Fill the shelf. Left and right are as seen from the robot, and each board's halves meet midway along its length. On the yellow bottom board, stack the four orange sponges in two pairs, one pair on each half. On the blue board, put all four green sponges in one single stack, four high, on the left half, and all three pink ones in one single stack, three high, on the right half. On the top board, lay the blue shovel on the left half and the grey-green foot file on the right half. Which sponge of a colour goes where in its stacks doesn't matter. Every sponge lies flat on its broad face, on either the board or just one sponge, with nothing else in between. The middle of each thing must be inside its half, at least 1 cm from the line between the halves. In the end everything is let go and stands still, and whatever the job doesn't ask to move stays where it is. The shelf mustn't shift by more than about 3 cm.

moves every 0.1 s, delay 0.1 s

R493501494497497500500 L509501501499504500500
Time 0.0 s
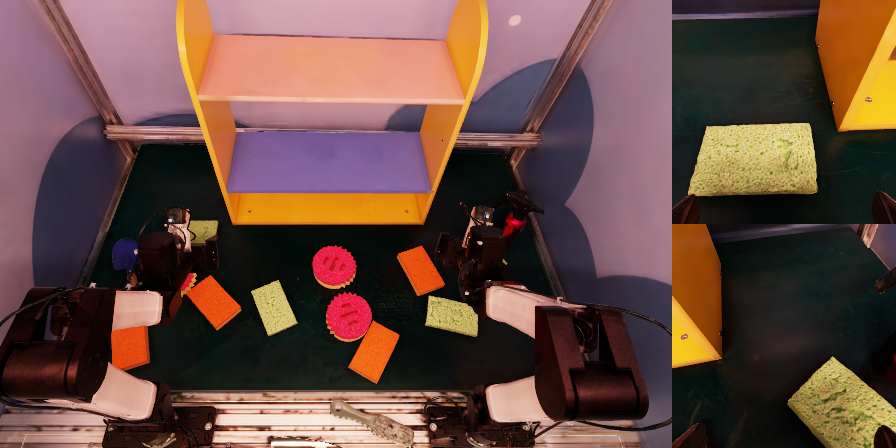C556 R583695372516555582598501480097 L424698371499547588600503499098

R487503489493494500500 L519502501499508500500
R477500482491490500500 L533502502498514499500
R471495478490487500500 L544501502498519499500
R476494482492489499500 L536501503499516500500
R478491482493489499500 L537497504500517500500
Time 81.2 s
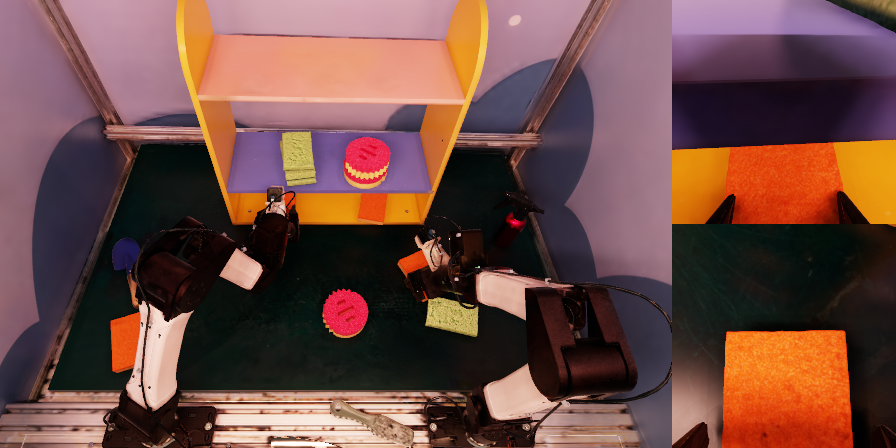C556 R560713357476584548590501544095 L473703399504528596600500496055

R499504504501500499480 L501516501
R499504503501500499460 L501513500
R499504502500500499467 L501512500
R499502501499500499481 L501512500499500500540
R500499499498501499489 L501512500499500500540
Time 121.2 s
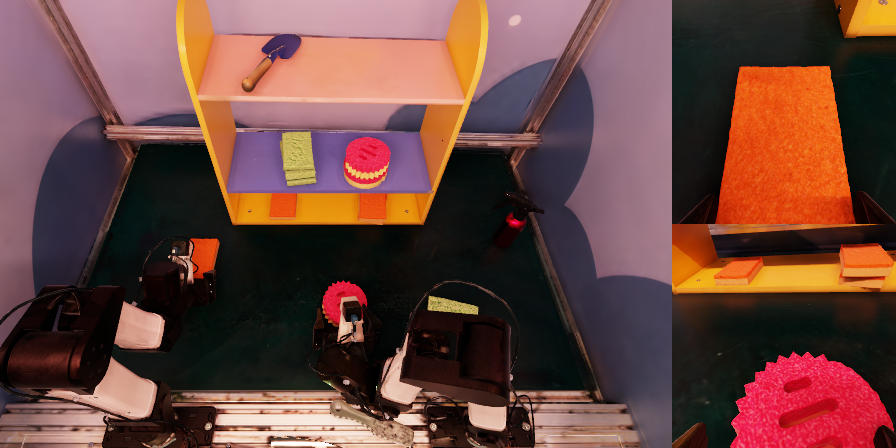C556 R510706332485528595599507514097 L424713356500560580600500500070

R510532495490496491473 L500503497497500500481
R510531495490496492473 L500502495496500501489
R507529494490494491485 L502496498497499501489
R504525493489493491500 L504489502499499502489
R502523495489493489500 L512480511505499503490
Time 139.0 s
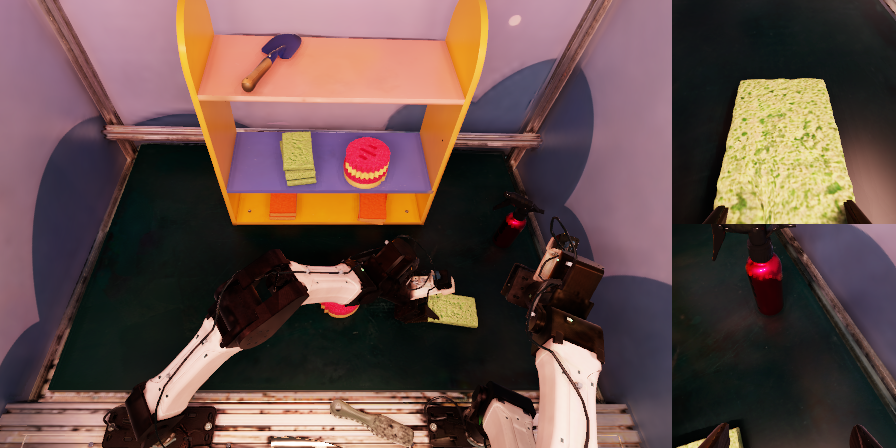C556 R605677337530567568591500459070 L565712336583555491492495400057

L476467527500472509490
L475465526500472507490
L473463524501472506490
L473462523502472505490
R493499509502495500527 L471461522503472504490
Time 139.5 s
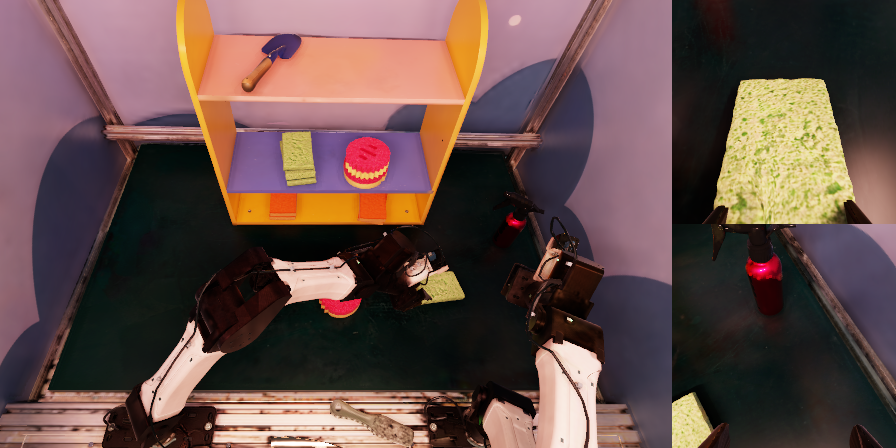C556 R605677337530567568591500459070 L558706345574566516525496403057

R487499518504489499527 L468461522503471503490
R478500527506482499515 L465460521503471502490
R470501531508477499500 L463460521504471502490
R463508531507474500500 L460459520505471501490
R458514528505473501500 L459458519506471500490
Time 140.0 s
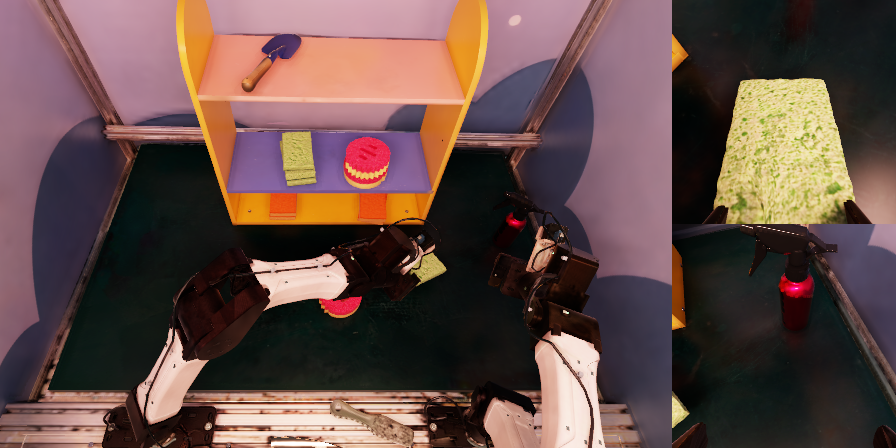C556 R600675345520563575596502473097 L548699352560570540555500417057

R454520524504472501500 L456458517507471500490
R453520520504472501500 L455457516508471499490
R452519516505472501500 L453456515508471499490
R451518514505472501500 L451455515509470498490
R450518510505472501500 L449454514510471497490
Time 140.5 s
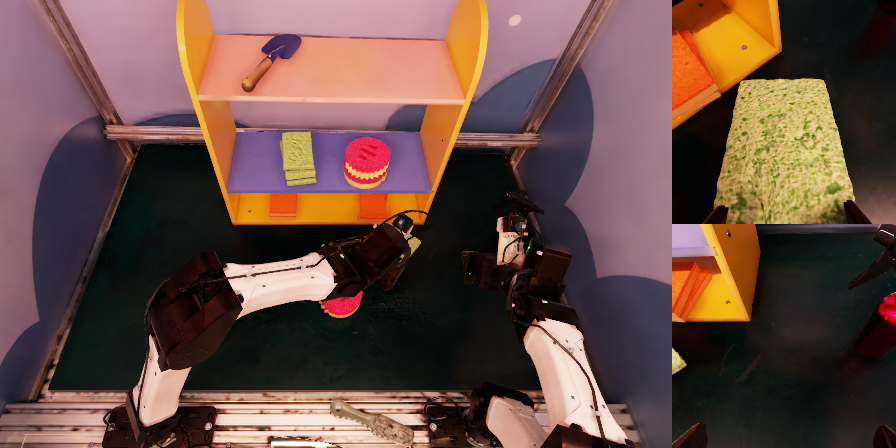C556 R585681354493559580600504506097 L535689357542567561579506439057

R449518507505472501500 L447455513511471497490
R462513502504479501500 L458464509509478498490
R463513499505479502500 L458463508510479498490
R460513497505478502500 L455463507510478498490
R464515495503481502500 L459467505509482498490
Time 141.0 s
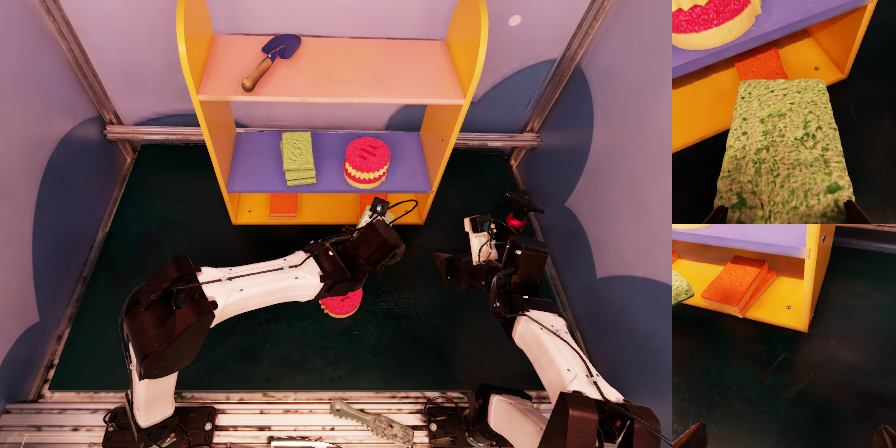C556 R570684358470554579594503533097 L523680361524560576592509463057

R461516492503480502500 L457461506510481497490
R460515491504479502500 L454459507512479496490
R465515490503481502500 L458465506510481497490
R463516487503480502500 L455463506511481497490
R461514485504479502500 L451461507512480496490
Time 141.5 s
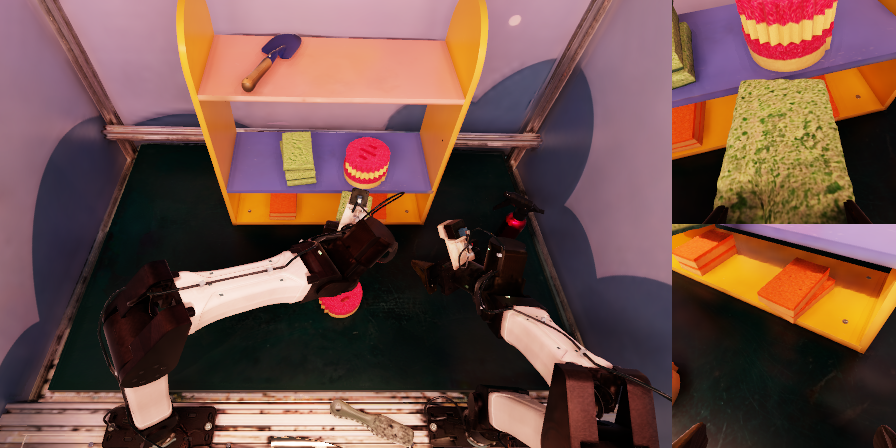C556 R558688357452549573584502554097 L514671363511552585598508482057

R464513485503481502500 L455465506511482497490
R464514481503481503500 L453461509512481496490
R462514479504480503500 L452459512514481495490
R466514479503482503500 L457464510512483495490
R464514476504480503500 L459465515511486495490
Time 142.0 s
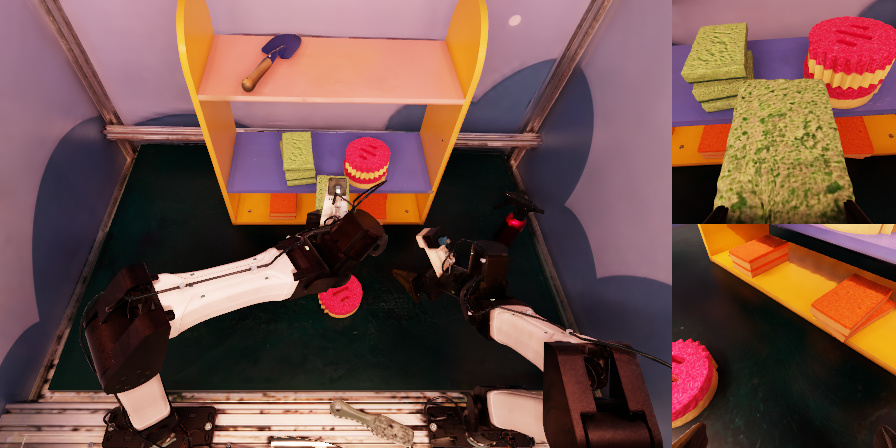C556 R546691354436544563570500571097 L503662366497542591600505500057

R462512474505478503500 L463466519510488495490
R468511476503482503500 L469471515508491496490
R467512473503481503500 L472477514506493498490
R467511472504482503500 L476481511504495500490
R470513473503483503500 L478482509504496501490
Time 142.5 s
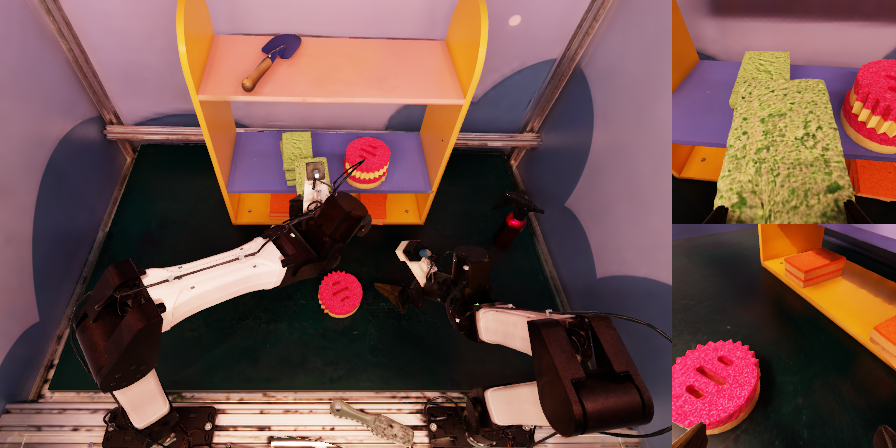C556 R534693349423538551554496584097 L495658373489537592599500511057

R474515474501486502500 L482483505503497501490
R479513478500489502500 L487483502503498501490
R480513478498490502500 L489484499503498500490
R483514479497491501500 L490484499503498500490
R488515480495493500500 L490484499503498500490
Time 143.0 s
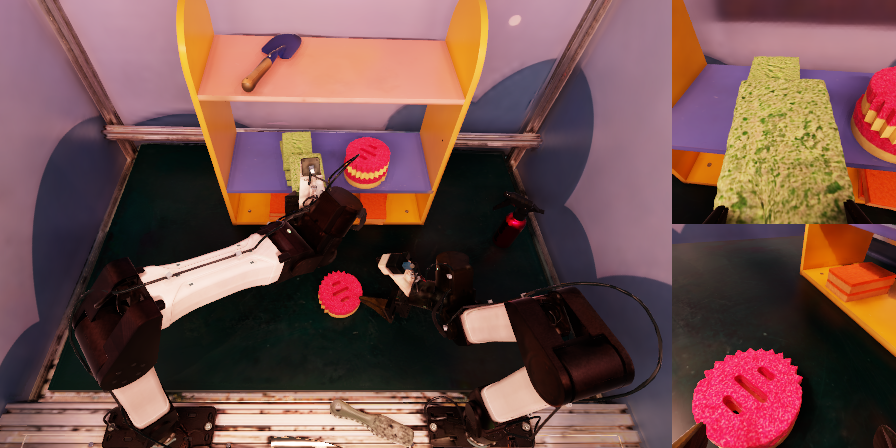C556 R525696344415534541541493591097 L492658375487536592599501513057

R491516481494495500500 L490484499503498500490
R493516481493496500500 L490484499503498500490
R493517481492496499500 L491486499503498500490
R494518481491497499500 L493492500
R494519482491497499500 L496499500
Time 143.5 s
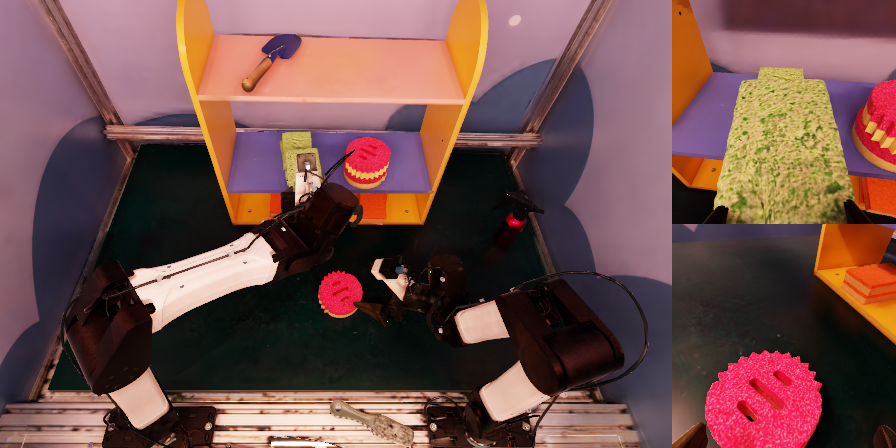C556 R521698342414534537537493593097 L490653375486534593599500514057

R496518484491498499500 L499503500
R498515485492498499500 L500504500
R500512487493499499500 L500504500
R500511487494499499500 L501504500
R500511487494499499500 L501504500
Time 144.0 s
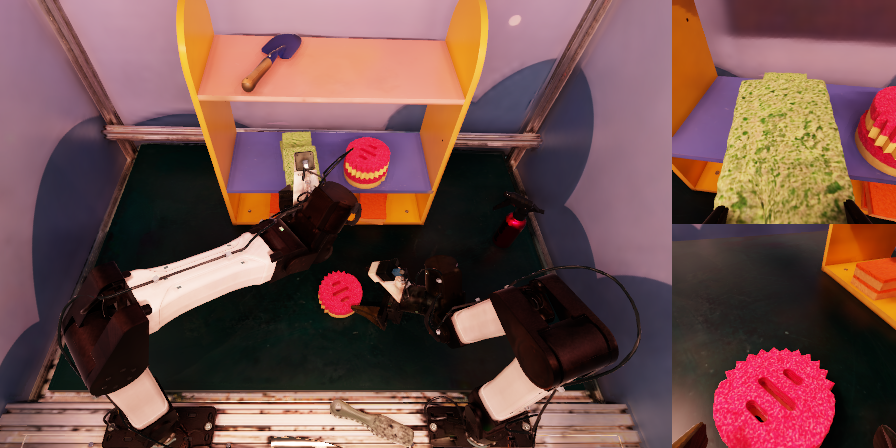C556 R520699341413535535536496593097 L490653375486533593599501515057

R500511487494499499500 L501503500
R500510489494499499500 L501503500
R500508492496499499500 L501503500
R500505495497500499500 L501502500
R500505496 L501502500
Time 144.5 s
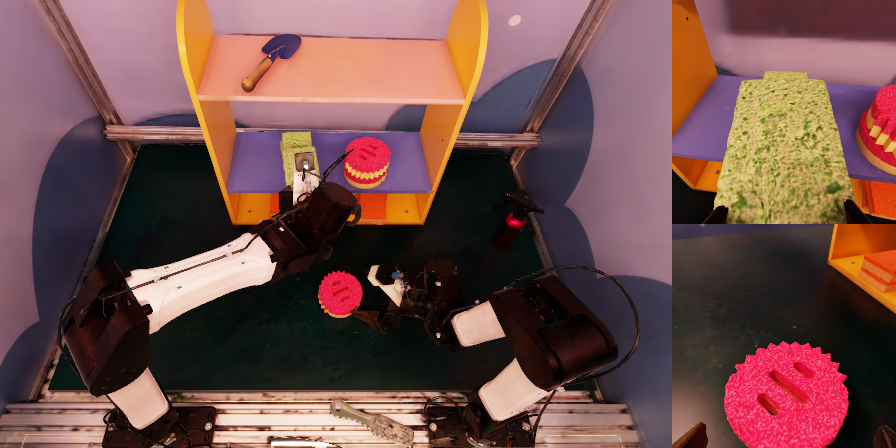C556 R520701339413537533535499594097 L490653375486533593599501515057

R501504498 L501502500
R501502500 L501502500
L501502500
hold
hold
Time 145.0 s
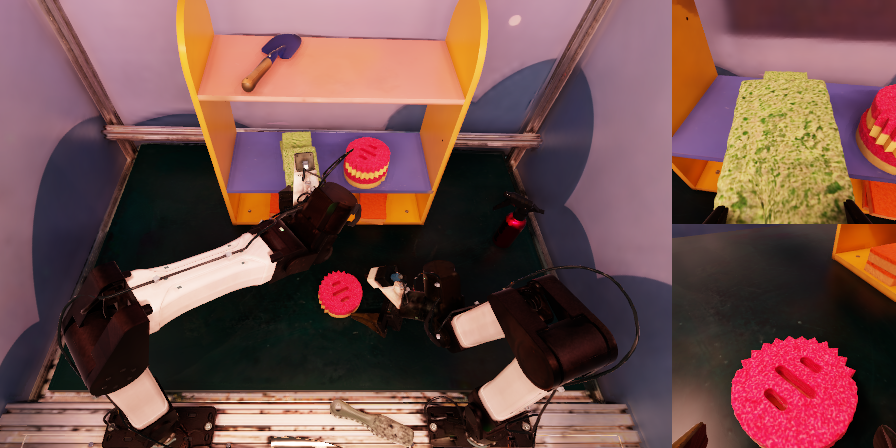C556 R520702337413538532535501594097 L490653375486533593599501515057

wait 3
R498500505501501500500 L502501510500502499490
R495501508503501501500 L504501520501503498490
R489503512504502501500 L504502532501504498490
R484500517506502502500 L505502540502505498490
R481499519508501503500 L506498542503505498490
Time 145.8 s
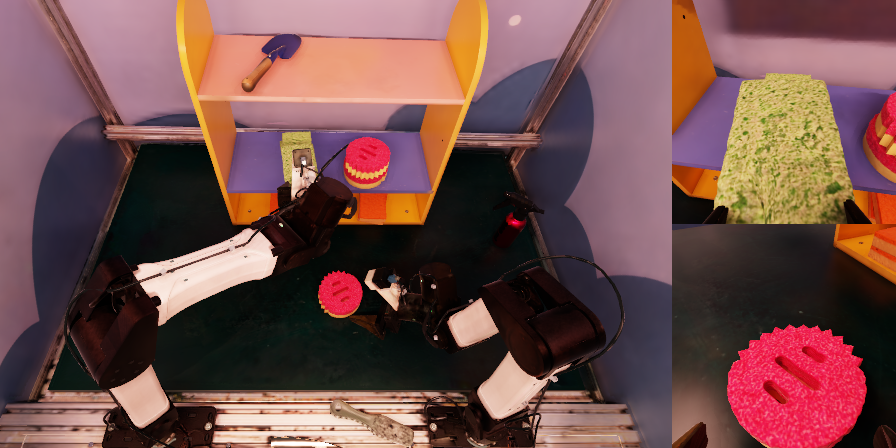C556 R519706337414541531535503593097 L488656380485533593599501516057

R480498521508501504500 L506492542504506497490
R481501517507501504500 L504490541504506498490
R481503514507501504500 L502490541503505498490
R484503512506500503500 L502492538503504498490
R487502510505500503500 L502493535503503498490
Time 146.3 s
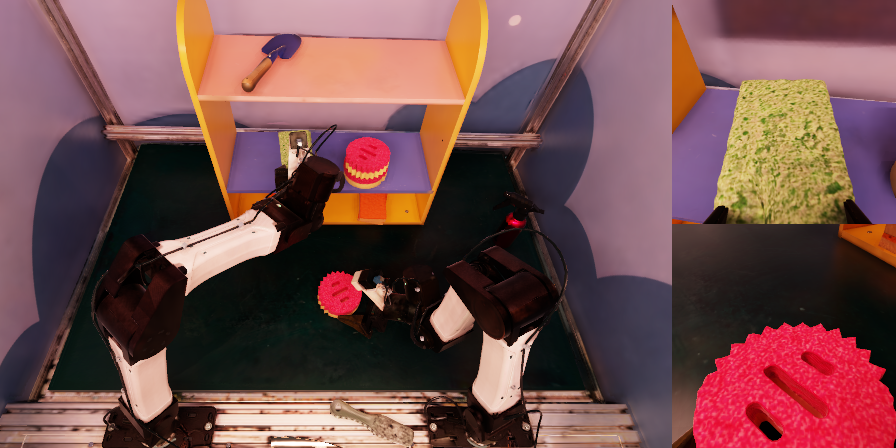C556 R513713340414541531535503594097 L485659396484533593599502516057

R490499509505500503500 L504495526503503498490
R493503506503500502500 L505495520503503498490
R495502504 L506496514502503498490
R497502503 L506497511501503499490
R498502502 L506496508501503499490
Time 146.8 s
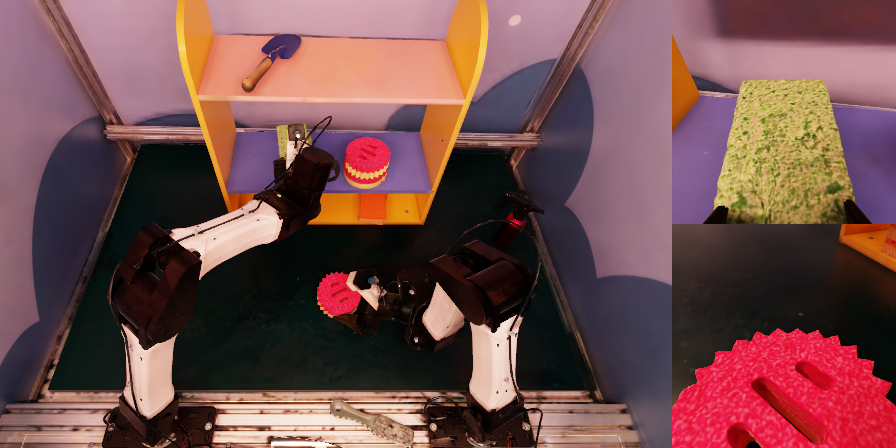C556 R510714342413538532535500594097 L483662403483533593599503517057

R498502501 L506494507501503498490
R498501502 L506492507502503498490
R498501501 L506492506502503498490
R498501501499500499473 L506492506502503498540
R499501501499500499473 L506492506501503498540
